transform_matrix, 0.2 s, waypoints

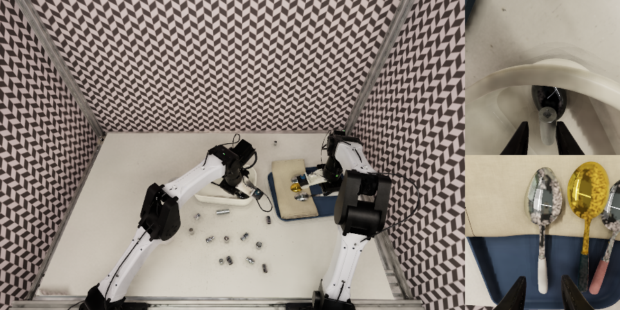R 399 -386 58, 0 0 -100, 99 13 0, 35. L 416 -68 41, 18 -16 -97, -78 58 -24, 27. Camera -111 -60 877, 64 1 -77, 0 -100 -1
right matrix: -0.129 0.992 -0.003 0.399 0.992 0.129 -0.004 -0.386 -0.004 -0.003 -1.000 0.058; gripper: 0.035
left matrix: -0.599 -0.780 0.184 0.416 -0.801 0.577 -0.159 -0.068 0.018 -0.242 -0.970 0.041; gripper: 0.027

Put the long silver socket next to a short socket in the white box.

right matrix: -0.129 0.992 -0.003 0.399 0.992 0.129 -0.005 -0.386 -0.005 -0.003 -1.000 0.058
left matrix: -0.595 -0.784 0.176 0.415 -0.803 0.575 -0.157 -0.067 0.022 -0.235 -0.972 0.037
